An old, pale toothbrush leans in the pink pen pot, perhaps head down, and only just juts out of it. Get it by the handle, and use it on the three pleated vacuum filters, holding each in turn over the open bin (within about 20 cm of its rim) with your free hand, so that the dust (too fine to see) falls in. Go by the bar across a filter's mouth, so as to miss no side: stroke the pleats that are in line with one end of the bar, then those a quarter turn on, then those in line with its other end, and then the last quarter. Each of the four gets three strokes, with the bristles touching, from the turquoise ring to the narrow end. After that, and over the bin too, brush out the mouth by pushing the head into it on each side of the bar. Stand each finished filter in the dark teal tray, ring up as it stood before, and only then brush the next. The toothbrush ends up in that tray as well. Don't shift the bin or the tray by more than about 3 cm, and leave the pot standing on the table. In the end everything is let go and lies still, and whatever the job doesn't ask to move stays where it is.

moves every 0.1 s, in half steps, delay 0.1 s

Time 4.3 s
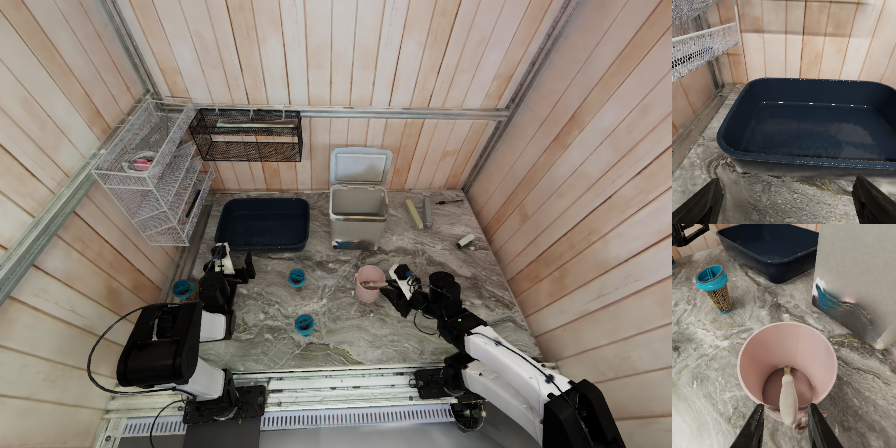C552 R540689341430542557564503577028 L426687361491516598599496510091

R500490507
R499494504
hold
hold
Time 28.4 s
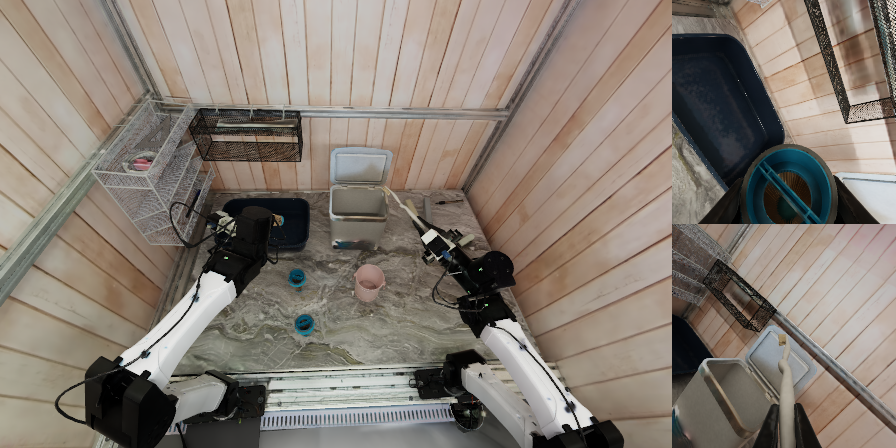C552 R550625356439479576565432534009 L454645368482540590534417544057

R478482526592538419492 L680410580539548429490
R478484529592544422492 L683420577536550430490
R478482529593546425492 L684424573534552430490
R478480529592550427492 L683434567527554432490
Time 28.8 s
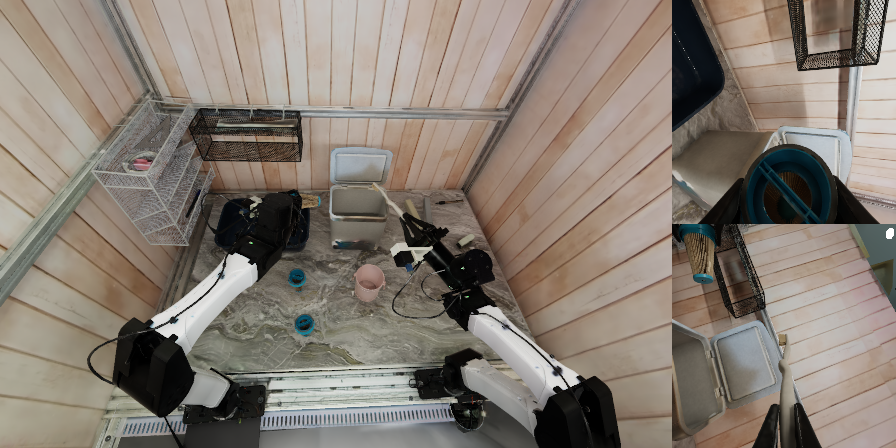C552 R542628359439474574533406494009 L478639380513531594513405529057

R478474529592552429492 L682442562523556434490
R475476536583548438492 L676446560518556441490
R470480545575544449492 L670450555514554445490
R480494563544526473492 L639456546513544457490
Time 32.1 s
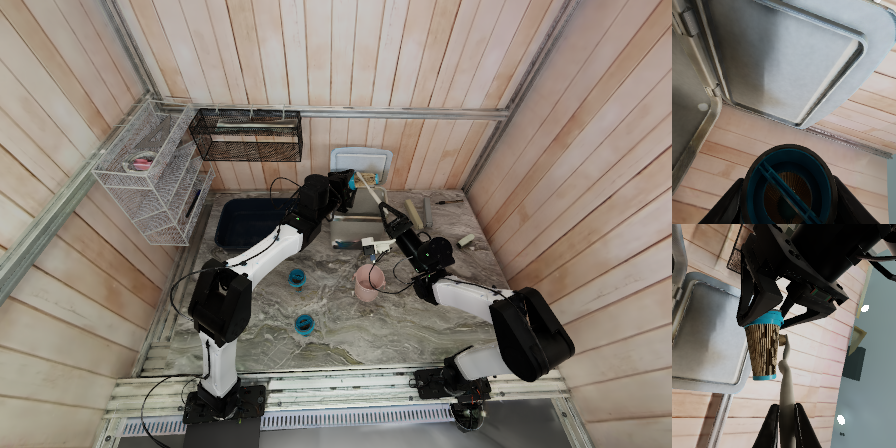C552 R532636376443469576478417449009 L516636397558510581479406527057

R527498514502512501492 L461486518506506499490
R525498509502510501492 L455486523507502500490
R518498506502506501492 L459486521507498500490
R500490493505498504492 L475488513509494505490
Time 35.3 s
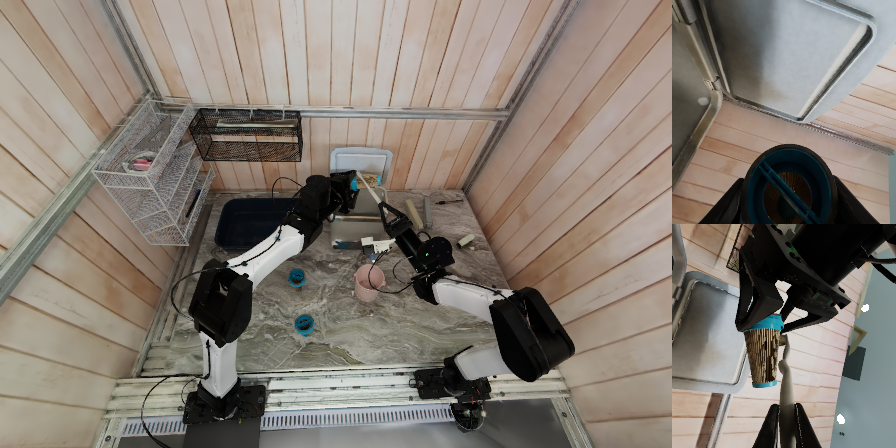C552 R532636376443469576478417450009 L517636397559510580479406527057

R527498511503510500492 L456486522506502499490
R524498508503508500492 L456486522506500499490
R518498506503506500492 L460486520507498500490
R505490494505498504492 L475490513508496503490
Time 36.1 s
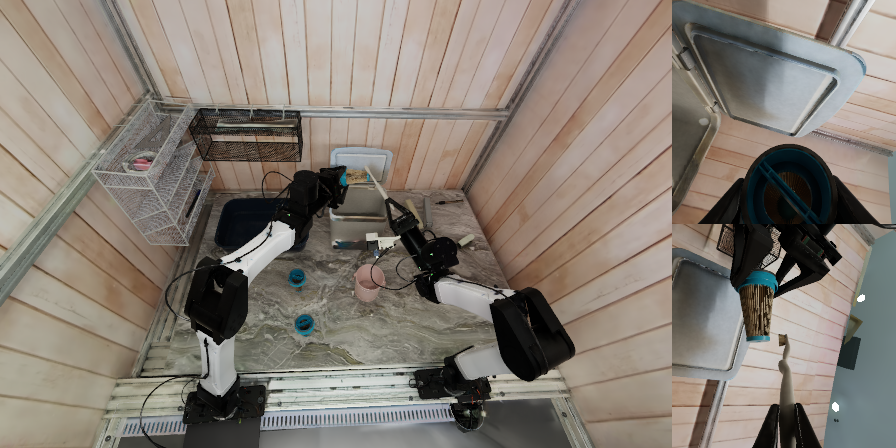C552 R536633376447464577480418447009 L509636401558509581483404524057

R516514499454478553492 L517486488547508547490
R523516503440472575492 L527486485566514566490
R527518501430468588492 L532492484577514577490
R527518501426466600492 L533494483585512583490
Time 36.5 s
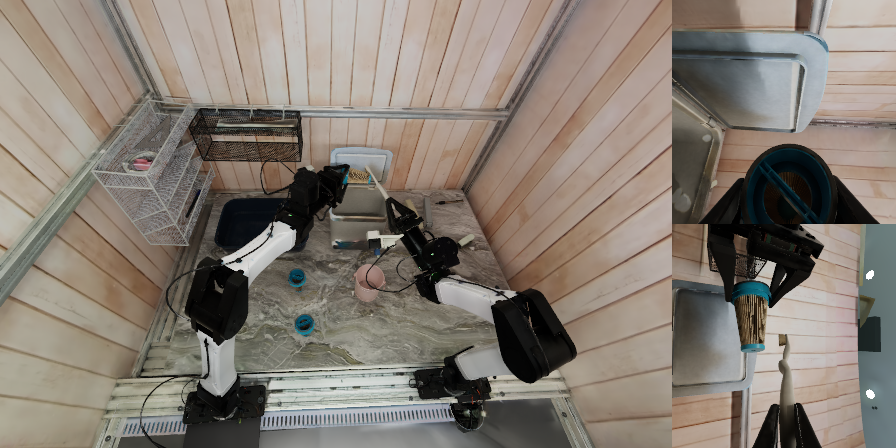C552 R537632377448464577508408462009 L511633400559504581505400502057

R524522501422464604492 L532496484590510587490
R508526509426464600492 L529490485589508581490
R493528515428464594492 L528480484587506574490
R489522517442472576492 L524478485573504559490
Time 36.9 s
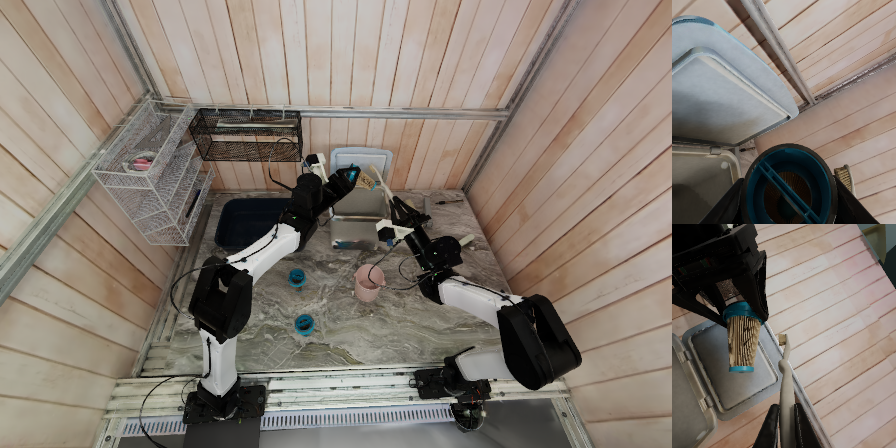C552 R541632378452465581555416496009 L516632398564496577541417461057

R490514520454478560492 L521478486560502546490
R493508510476488532492 L506488495532500524490
R500504500492496507492 L492496501508498506490
R498506496 L488500503
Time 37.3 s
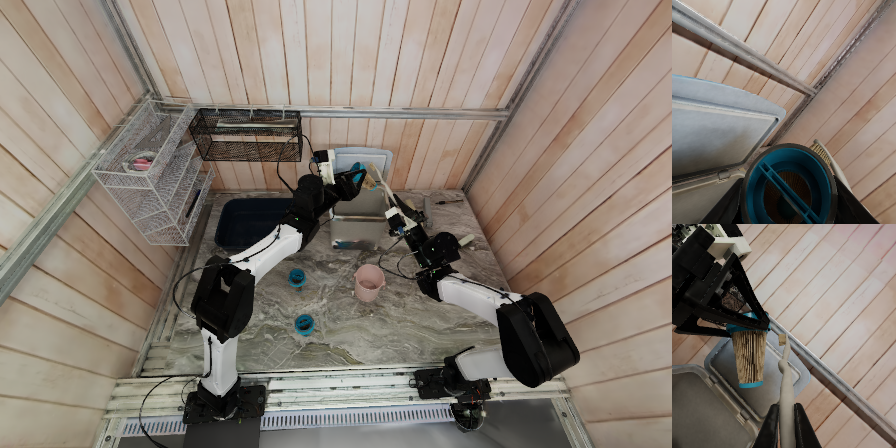C552 R541632380454467583575435515009 L518630396567490574555440442057

R498508496 L490500503
R498508496 L492500501
R498508496 L493500500
R498508496 L492500501
R498506496 L494500501
R498508496 L494500501
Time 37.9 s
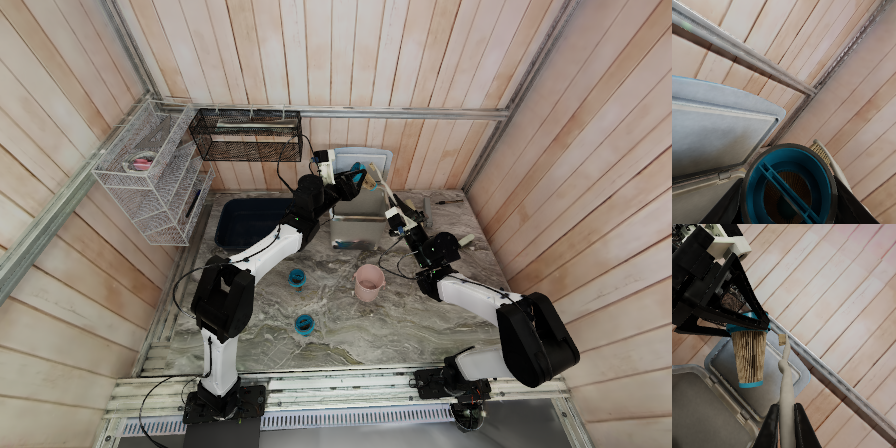C552 R541632380454467583575435515009 L518630396567490574555440442057

R498506496 L494500501
R499504494 L494500501
R499502494 L494502501
R500502497 L494500501
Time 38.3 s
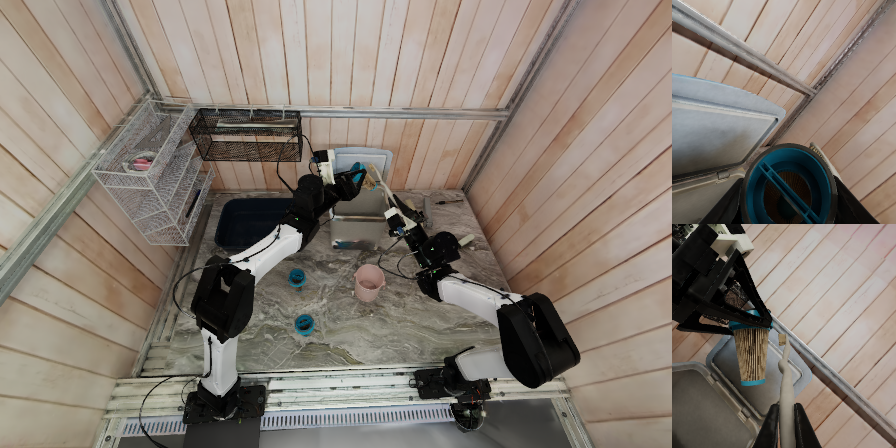C552 R541632381454468583574434515009 L518630396567490574554439443057

R498504499 L496498499
R500506500 L497494498
R500504500 L500496497
L500494497
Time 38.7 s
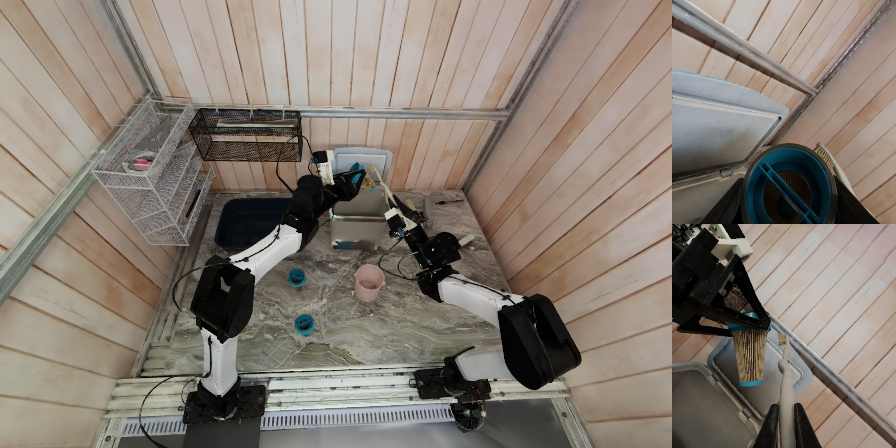C552 R541632380453468583574434516009 L518631397567491574554438443057

L500492497
L500492497
L500492497
L500492497
L500492497
L500492497
L500492497
L500492497
L500492497
L498494499
L500496497
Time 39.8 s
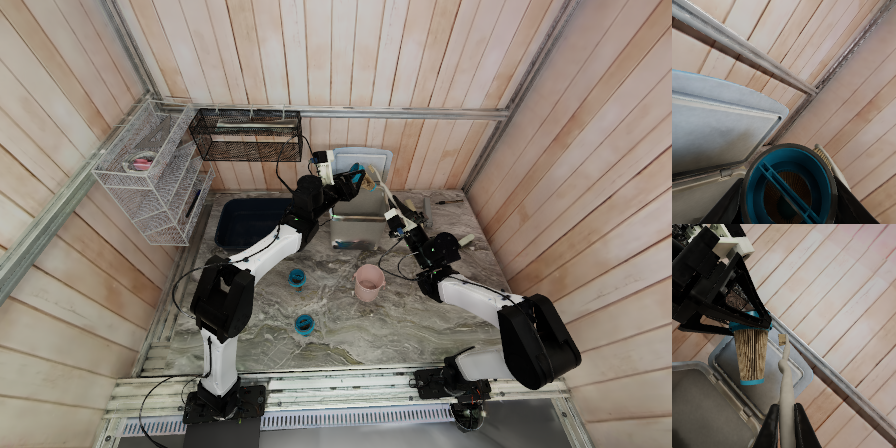C552 R541633380453468583573434516009 L518631396567491574554438443057

hold
hold
hold
hold
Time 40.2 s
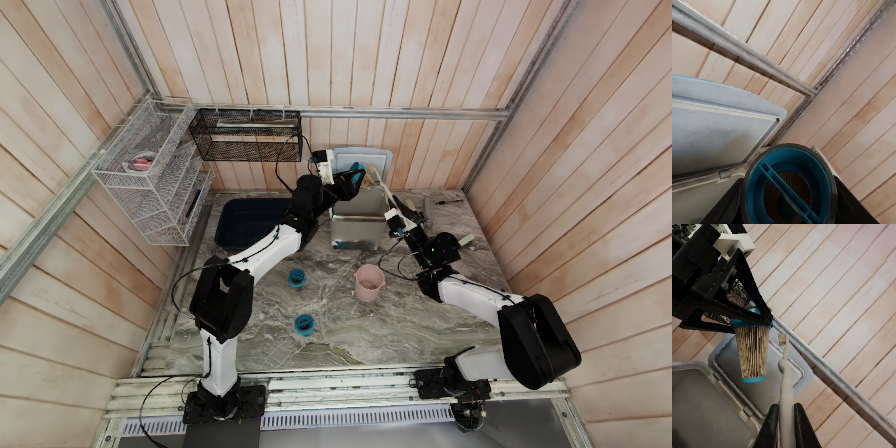C552 R541633380453468583573434516009 L518630396567490574554438443057

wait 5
R479512491496490495492 L507492498498494493490
R458524486494482488492 L512486494497490488490
R475524493495488486492 L496482502498492486490
R495522504495498486492 L486480505498500486490
R505526509495502484492 L471474511501504483490
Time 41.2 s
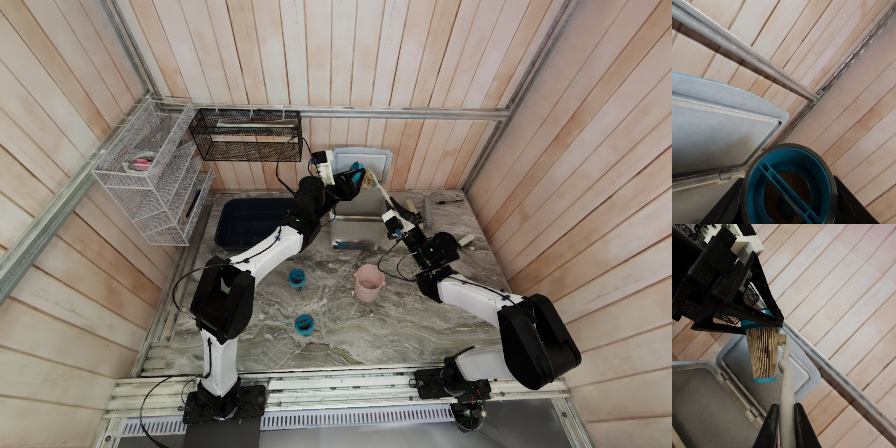C552 R539634379451470582571433519009 L518630396564489576554436446057

R504532511495502481492 L464466510500504480490
R504532511493502482492 L462468514503504482490
R504526508495502486492 L469474511503504487490
R512506507500504497492 L482490504502506497490
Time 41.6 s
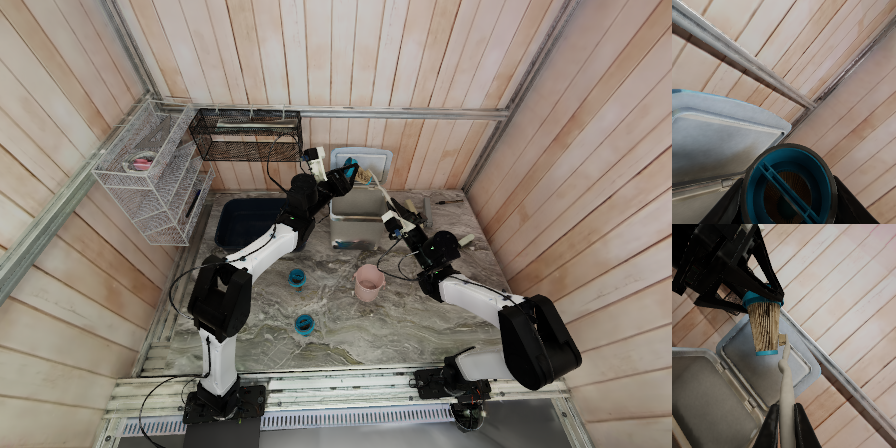C552 R540636381451474583568429518009 L512628399563485577550432446057

R521490509504508505492 L490504500501508506490
R514480501506506512492 L512514491500510513490
R504472495507504518492 L531522483501510518490
R496470489505500519492 L538528484500504520490
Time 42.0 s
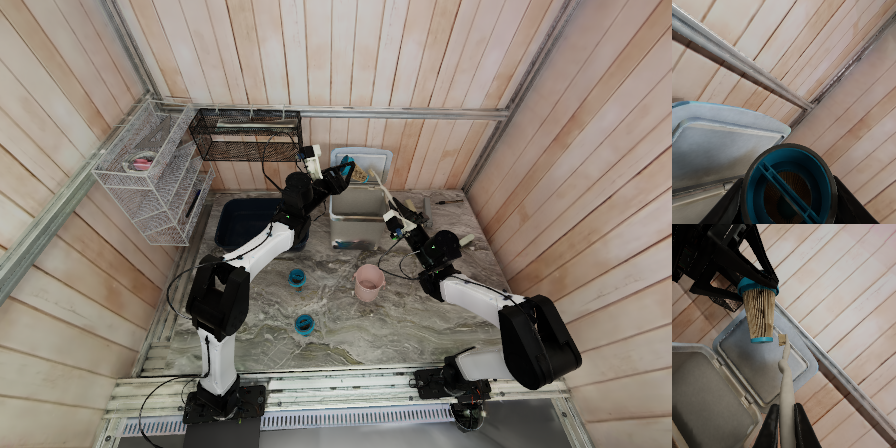C552 R542636381452474584569429517009 L511627399565485575549434444057

R491472488505496519492 L538532486500498520490
R481484485501492511492 L538524486497494513490
R474496485502488504492 L533518490494492508490
R470506487500488497492 L522508494493490500490
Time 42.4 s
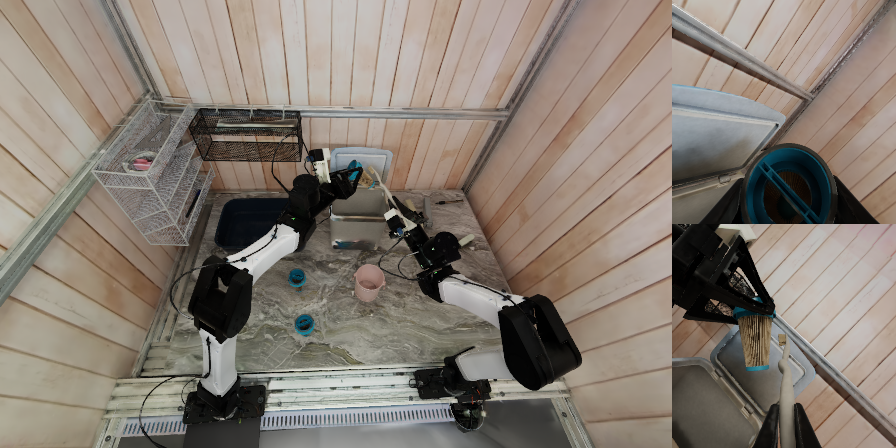C552 R540634380452470583572433517009 L517629396566487574553438442057

R470514490498488493492 L512498497495492494490
R487518497497494490492 L494492505496496492490
R499520504497498488492 L480488510497500490490
R501528508495500484492 L468482516498502486490
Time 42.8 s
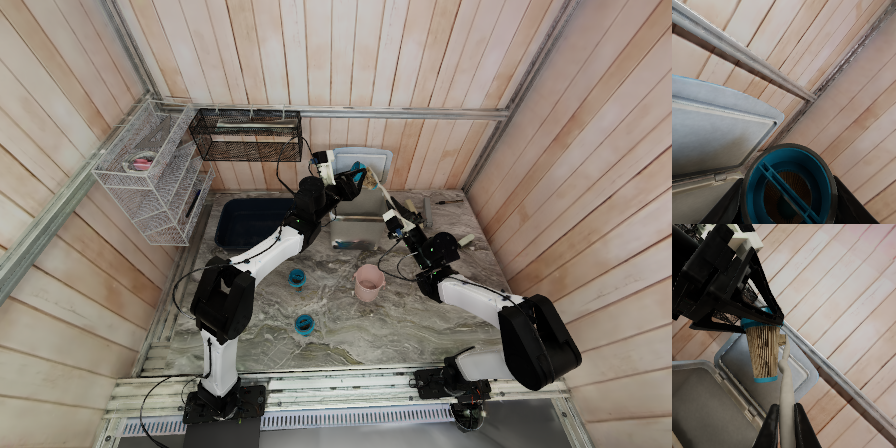C552 R539634380451470582572433518009 L518629396564488576554436445057

R501536511493500480492 L459474517499504482490
R503532510493500482492 L461474515501504483490
R504524508495502486492 L469478511500504487490
R512506507500506497492 L484494505500506497490
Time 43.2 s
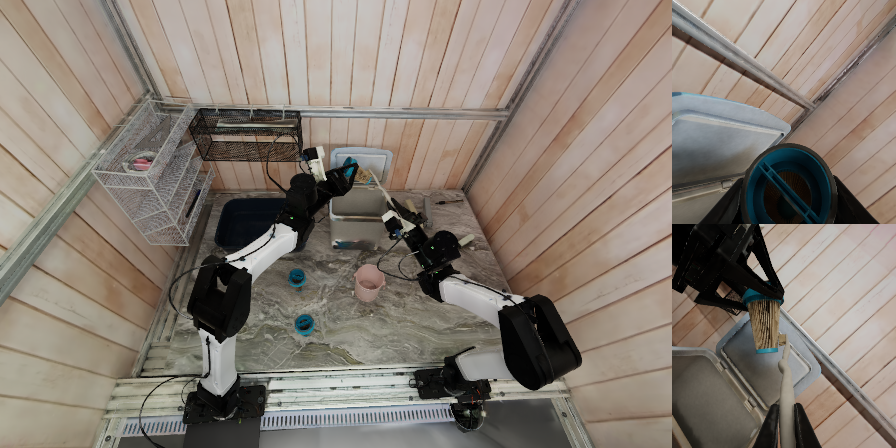C552 R540636381451474583568429518009 L513628399563485576550433446057

R520490507504508505492 L492506501499508504490
R513480500506506512492 L512514491500510513490
R506470495507504518492 L529520485502510517490
R497470490505500519492 L538526484500504520490
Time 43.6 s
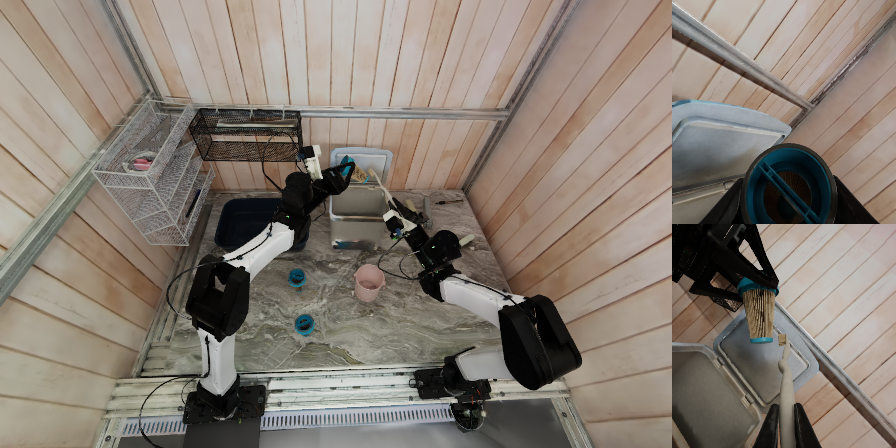C552 R542636381452474584569429517009 L511627399565485575549434444057

R491472488505496519492 L538530486500498520490
R479482484504490511492 L541524486497494513490
R472494484502488504492 L533516490495492506490
R470506487500488497492 L522506494496490499490
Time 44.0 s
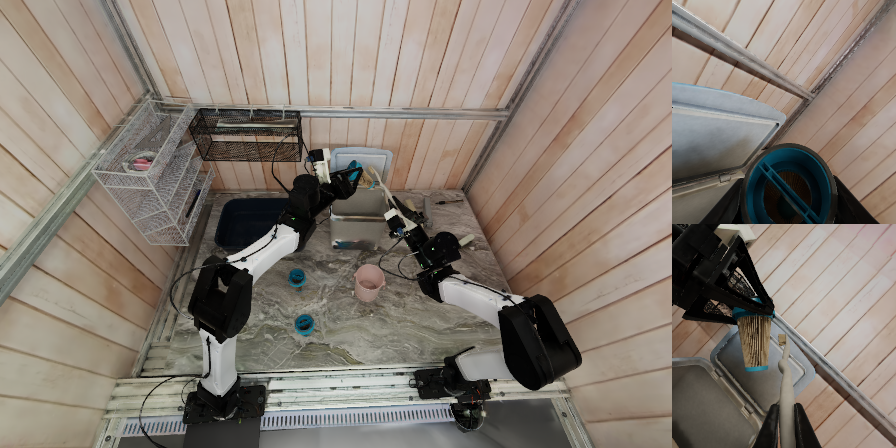C552 R540634380452470583572433517009 L517629396566488574553438442057

R469514488498486493492 L511498499495492494490
R487518497497494490492 L494494505496496492490
R498520506497498488492 L479490511497500490490
R501528508496500482492 L468482516498502486490
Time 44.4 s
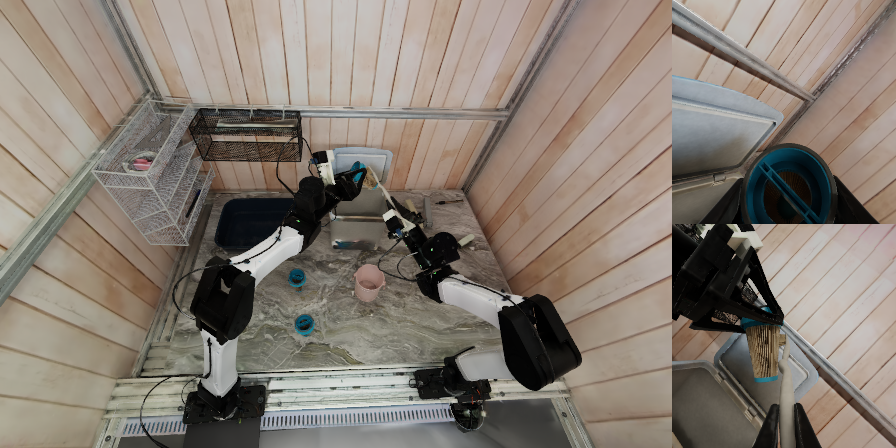C552 R539634380451470582572433518009 L518629396564488576553436444057

R503534510493500480492 L459474517498504483490
R503532510493500482492 L459474517499502484490
R504524508495502486492 L469478511500504487490
R512504507500506497492 L485490503501506496490
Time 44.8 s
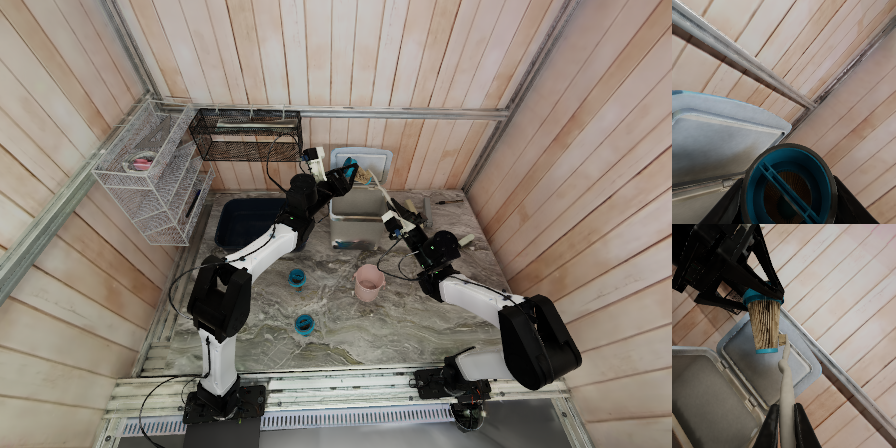C552 R540636381450474583568429518009 L513628399563486576551433446057

R520488507504508505492 L492502501499510504490
R522484507503508510492 L493504500499508504490
R524482505503508512492 L490506503499508504490
R516484512492494534492 L506516499486508489490
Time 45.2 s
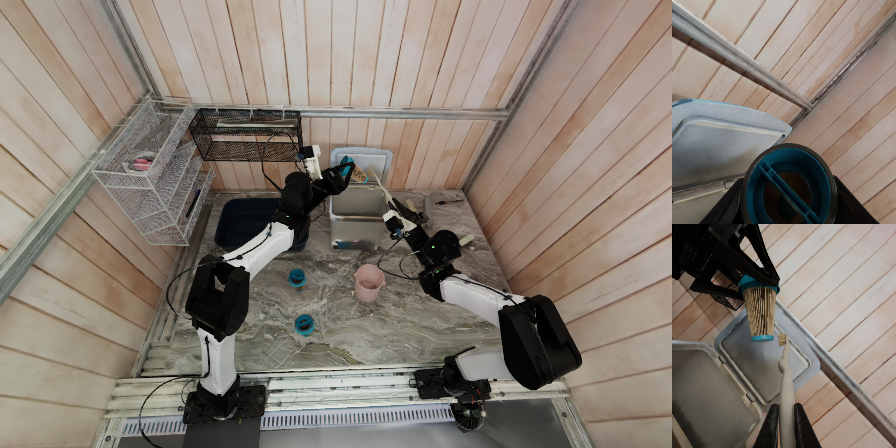C552 R542637382452475584568429518009 L510627399565485575548432444057

R511488519480482555492 L522528497471512475490
R511494526467474576492 L525532497458514460490
R508498529460470588492 L523534500451514452490
R508498526454468599492 L523538503444514445490
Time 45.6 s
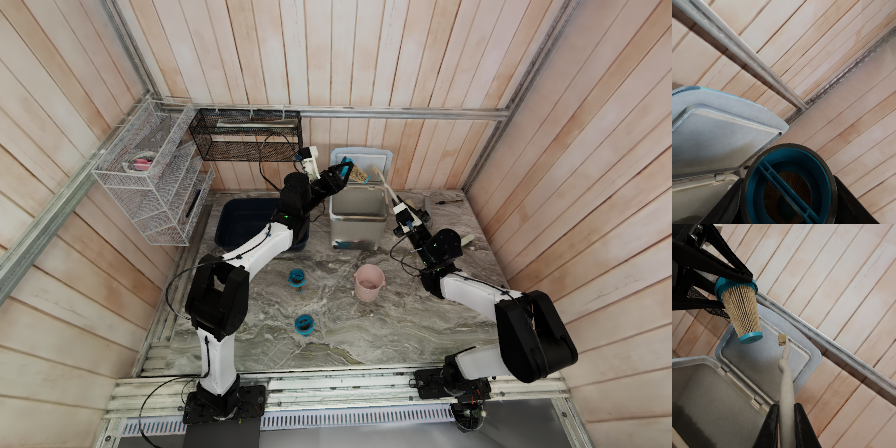C552 R545637385454474585582450529009 L510628399565485574538422451057

R509498522454466606492 L524542505439516441490
R496512512448466611492 L524548508436516438490
R485526503444466613492 L525554509435516437490
R480526497446468610492 L526564512435516440490
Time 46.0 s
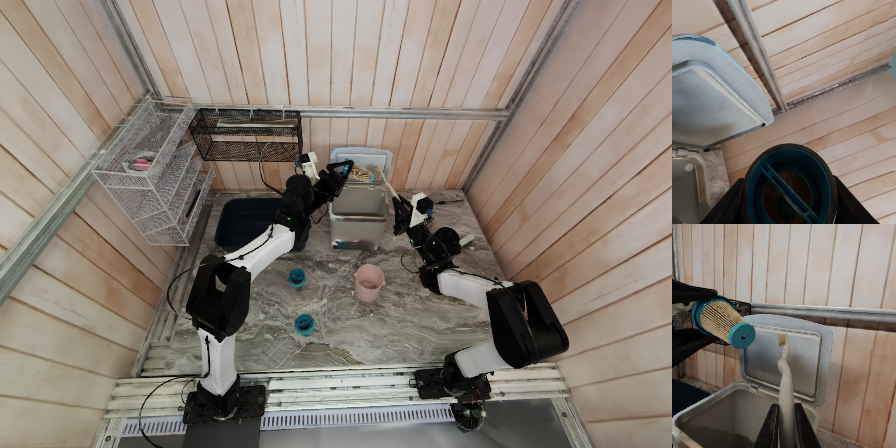C552 R546640388456473585588503547009 L512627397567484573510405470057

R478530493448470607492 L526572515434516444490
R476534489454474596492 L527576518438516450490
R474534488457478588492 L526574515441514455490
R472534484465482572492 L525570514451512465490
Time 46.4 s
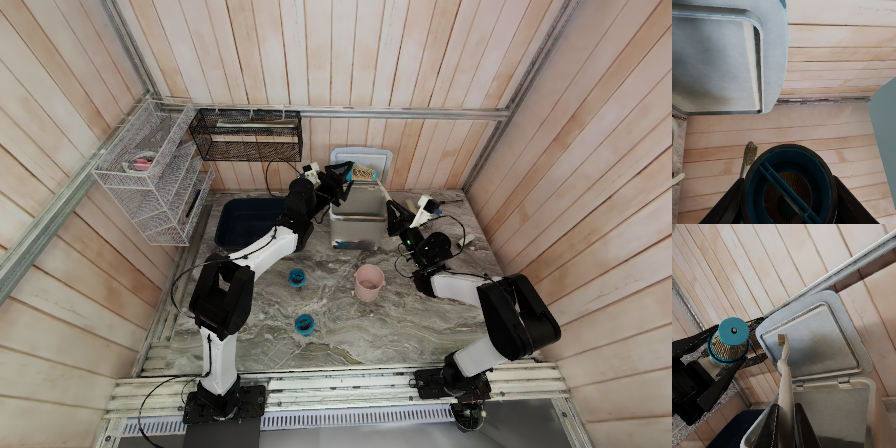C552 R543644387457473586570550551009 L513629397567484572485401492057

R472532484471484558492 L523566513459508471490
R485518491485492529492 L513550515475504486490
R494506498497498508492 L504536518488500496490
L503534520493500502490
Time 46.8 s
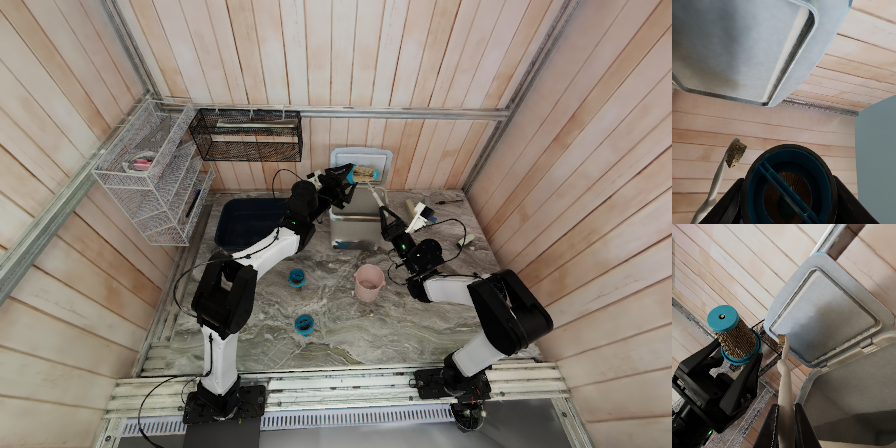C552 R538649385457474586546576546009 L515631397568485571469405509057

L504534518493500502490
L508534516493500502490
L508534516493500502490
L508534516493500502490
L509534515493500502490
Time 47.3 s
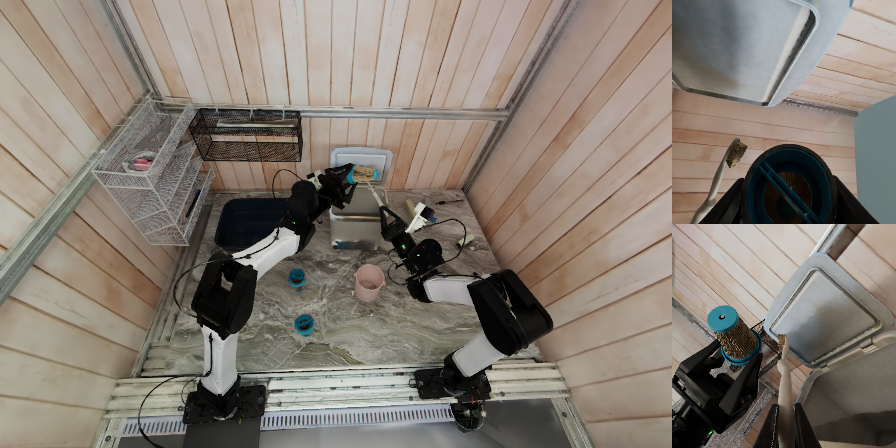C552 R538649385457474586546576546009 L515631397568485571469405510057

L509532515493500502490
R500504503 L506524512
R500504503 L502508507
L502496501
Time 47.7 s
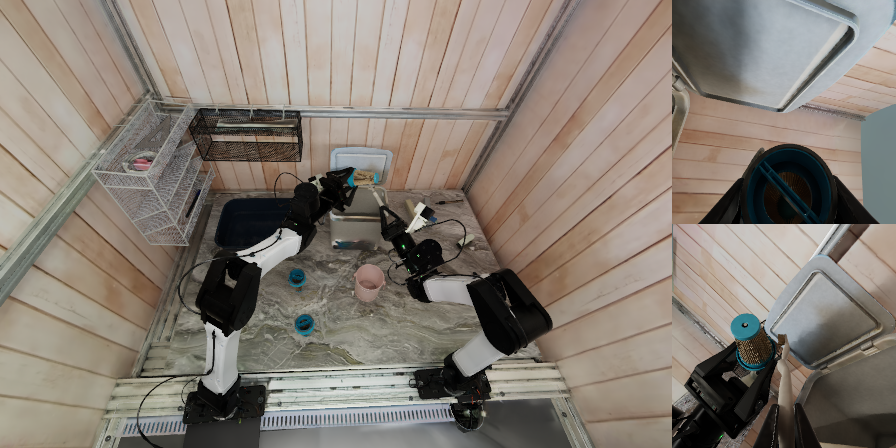C552 R538649385457473586547575547009 L515636399569488572470405512057

L500492500
hold
hold
hold
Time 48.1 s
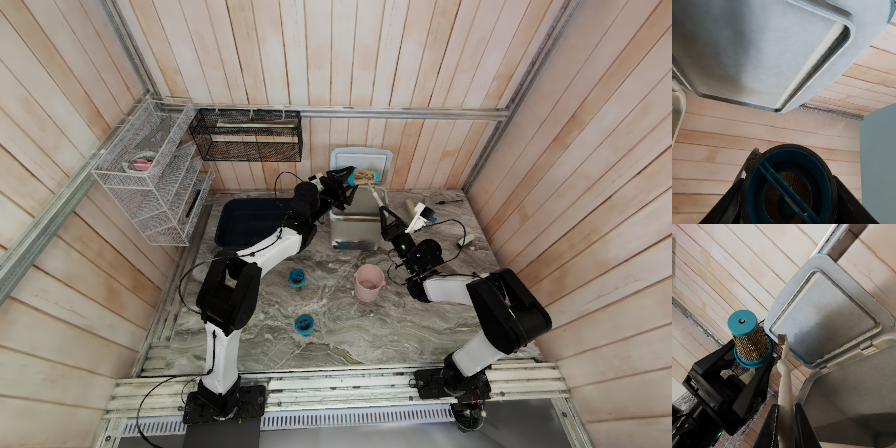C552 R538649385457473586547575547009 L516635399568487572470405512057

hold
hold
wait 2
R483488487502490507492 L506508502499490504490
R468478476505480514492 L511518506497478508490
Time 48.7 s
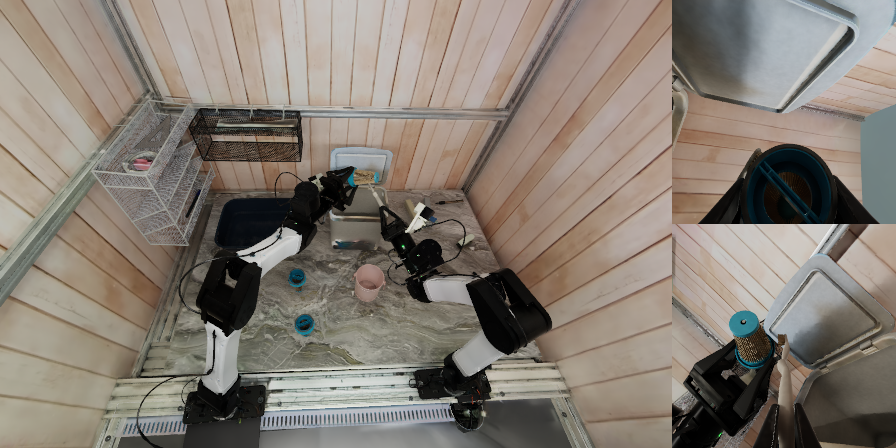C552 R538649385457473586547575547009 L516635399568488572470405513057

R482478481505486514492 L494512511500482507490
R500480493505492509492 L484504511504492508490
R508476493505494509492 L465506519504496511490
R509472492509492512492 L457508523506496512490
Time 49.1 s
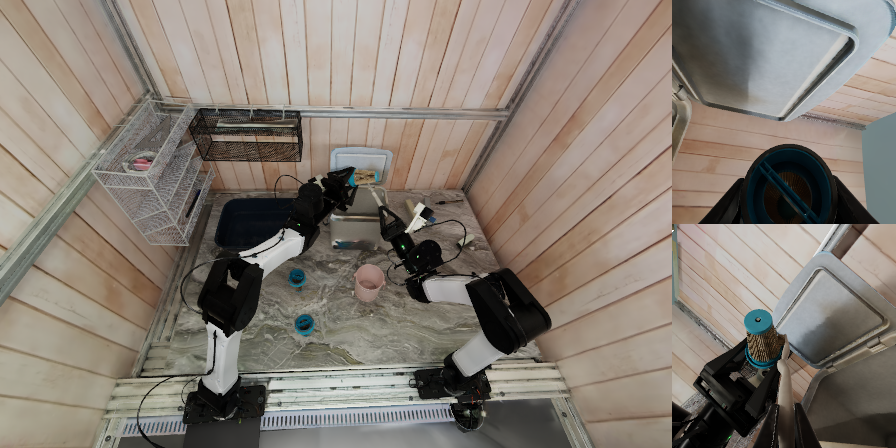C552 R537648384456472585543577548009 L516636400564489576471405511057

R509470492510494510492 L452506523506496512490
R506474492510494507492 L458500518507496508490
R510492500504502501492 L478494506504504501490
R515506509498508496492 L490486497504510495490
